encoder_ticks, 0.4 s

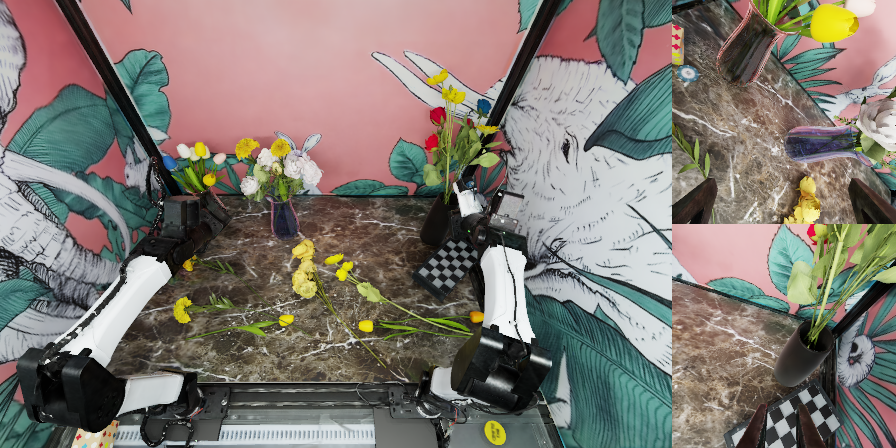R joints -21 80 75 -31 -23 -27, 407 -392 289, 83 8 -55, 20 -97 16, 20. L joints -7 75 66 -28 -9 -52, 392 273 256, 80 3 -60, 46 -68 57, 93. Camera -118 -53 882, 63 -2 -77, 0 -100 2
1809,2962,2897,1697,1788,1742,20,1967,2899,2794,1729,1944,1451,93

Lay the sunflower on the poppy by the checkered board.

1759,3064,2984,1822,1712,1906,19,1947,2968,2865,1876,1944,1593,94
